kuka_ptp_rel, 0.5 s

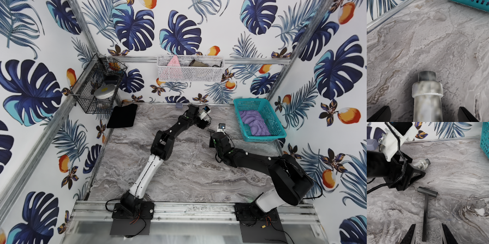R joints 36 90 43 14 31 23, 384 -135 116, 88 -1 -48, -5 -100 -6, 27. L joints -30 162 142 -18 22 16, 581 -95 21, 45 -69 -58, -84 -55 1, 71. Camera -125 63 881, 63 0 -78, 1 -100 1

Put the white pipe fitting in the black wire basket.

R: PTP_REL {A1 -11.65, A2 -16.73, A3 -5.53, A4 -7.12, A5 -12.83, A6 -9.80}
R: GRIP(27.9)
L: PTP_REL {A1 -0.02, A2 0.31, A3 0.52, A4 -0.24, A5 -0.02, A6 -0.03}
L: GRIP(70.9)
